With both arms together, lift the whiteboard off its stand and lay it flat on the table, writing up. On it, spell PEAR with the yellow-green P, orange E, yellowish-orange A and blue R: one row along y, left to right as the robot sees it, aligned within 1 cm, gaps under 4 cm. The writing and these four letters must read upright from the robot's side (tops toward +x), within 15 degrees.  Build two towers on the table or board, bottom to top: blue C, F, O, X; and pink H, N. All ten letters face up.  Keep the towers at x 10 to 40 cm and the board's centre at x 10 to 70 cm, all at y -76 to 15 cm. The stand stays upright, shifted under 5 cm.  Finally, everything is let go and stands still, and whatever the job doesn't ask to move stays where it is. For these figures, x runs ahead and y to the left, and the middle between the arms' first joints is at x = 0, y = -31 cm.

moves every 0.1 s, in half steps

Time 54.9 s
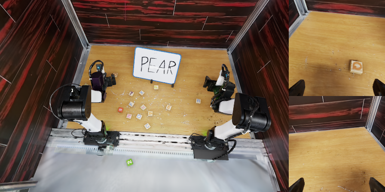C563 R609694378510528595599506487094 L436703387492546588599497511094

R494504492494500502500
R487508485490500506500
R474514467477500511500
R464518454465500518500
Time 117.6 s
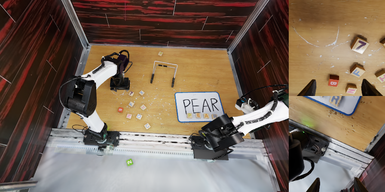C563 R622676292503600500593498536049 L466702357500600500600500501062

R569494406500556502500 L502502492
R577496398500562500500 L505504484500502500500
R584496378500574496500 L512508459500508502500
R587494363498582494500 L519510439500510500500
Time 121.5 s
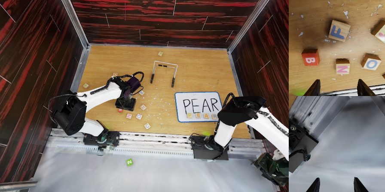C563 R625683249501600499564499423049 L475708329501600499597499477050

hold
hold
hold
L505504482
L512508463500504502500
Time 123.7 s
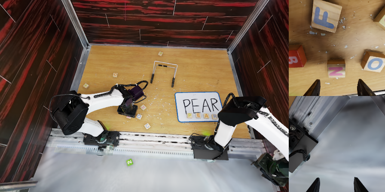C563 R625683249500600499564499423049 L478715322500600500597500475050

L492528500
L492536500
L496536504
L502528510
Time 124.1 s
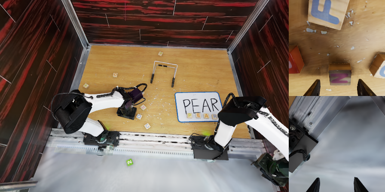C563 R625683249500600499564499423049 L476720321499600499597501475050

L504522510
L504512508
L504506508
L502502506
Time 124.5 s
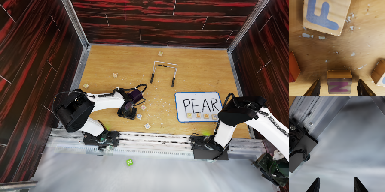C563 R625683249500600499564499423049 L476722322500600500597500475050

L500502504
hold
hold
hold
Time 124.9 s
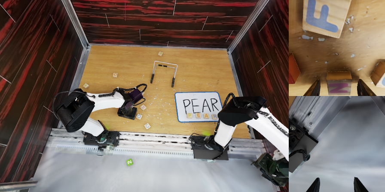C563 R625683249500600499564499423049 L477723322500600500597500475050

L500502502500500500460
L500500502500500500460
L500500500500500500469
L500500500500500500472
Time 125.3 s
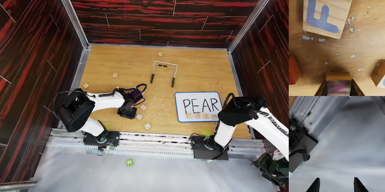C563 R625683249500600499564499423049 L476723322500600500597500475029

L500500500500500500472
L500500500500500500472
L500480500
L500460500
L521420513500518500490
L544382530502536498490
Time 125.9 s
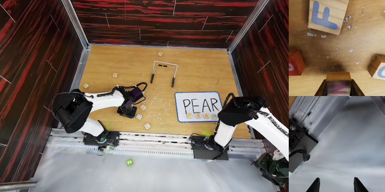C563 R625683249500600499564499423049 L478717324500600500596500472029

L585400556502566498490
L605440565500588502490
L594506547496588508490
L578536536496580506490
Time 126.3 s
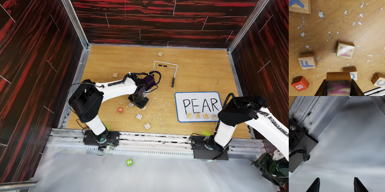C563 R625683249500600499564499423049 L493710335499600501580501440029

L547536518498554502490
L535526514502534496490
L526514509504520494490
L520510505504512494490
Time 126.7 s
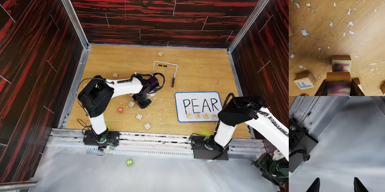C563 R625683249500600499564499423049 L497715337499600500569501427029

L516512499502508496490
L512514495
L508514494
L508512492
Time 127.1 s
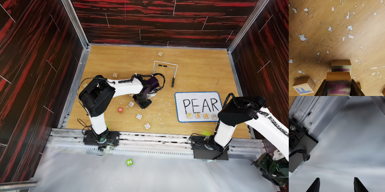C563 R625683249500600499564499423049 L497717337499600500568501426029

L508510492
L508508494
L506506492
L506506492
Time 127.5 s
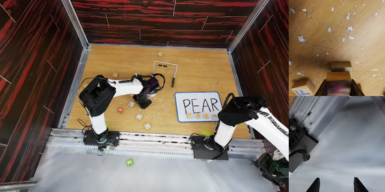C563 R625683249500600499564499423049 L497717338499600501568501426029

L506504492
L506504492
L506502492
L504502492
L502502494
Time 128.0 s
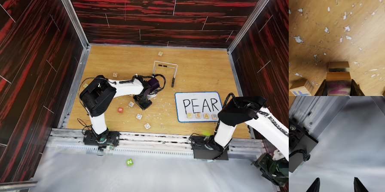C563 R624683249500600499564499423049 L498718337499600501567501425029

L502502496
hold
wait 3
L500498500500498498522
L500498500500498498522
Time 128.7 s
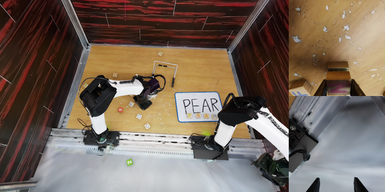C563 R624683249500600499564499423049 L498718337499600500566501425040

L500498500500498500519
hold
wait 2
L502478502
L502456502
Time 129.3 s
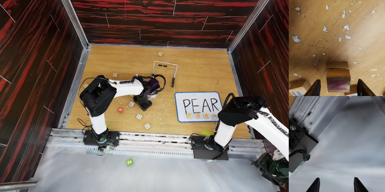C563 R624683249500600499564499423049 L498718336499600500566501425049

L512432467502502498500
L523414433504506496500
L534442382502510496500
L535482354500510498500
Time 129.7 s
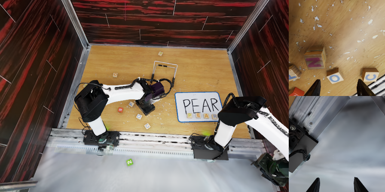C563 R624683249500600499564499423049 L503709324501600502560500420049

L525528369498504502518
L513556391498498504518
L513550447500492498510
L515546483502488496500
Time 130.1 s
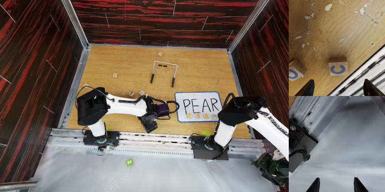C563 R624683249500600499564499423049 L505716306498600500555501417067

L512538503502490496500
L510532505502492496500
L506526506502494498500
L504522504
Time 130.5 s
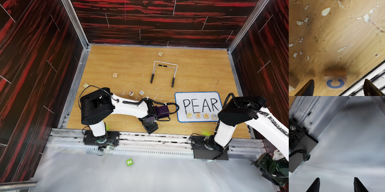C563 R624683249500600499564499423049 L506720306500600500557500418067

L502516504
L500514504
L498510504
L496508504
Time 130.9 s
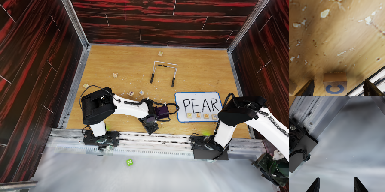C563 R624683249500600499564499423049 L506722306500600500558500418067

L496506502
L496506502
L496504502
L496502502
